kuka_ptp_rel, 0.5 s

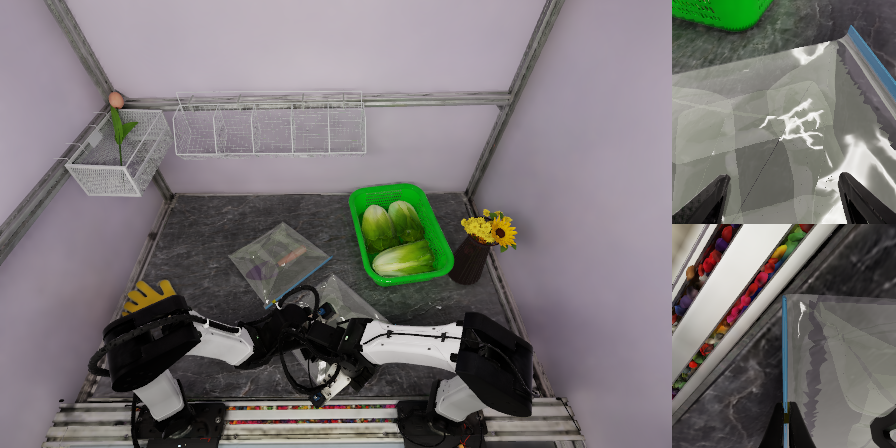R joints 67 84 45 -48 2 -66, 95 -92 40, 3 3 -100, 73 68 4, 6. L joints -58 99 31 31 1 3, 206 -37 33, 39 -68 -62, -87 -49 -1, 77. Camera -127 -65 894, 63 0 -77, -1 -100 -1

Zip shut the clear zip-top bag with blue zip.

R: PTP_REL {A1 -15.39, A2 -3.44, A3 -2.66, A4 -0.20, A5 -0.99, A6 -15.64}
R: GRIP(2.7)
L: GRIP(78.1)
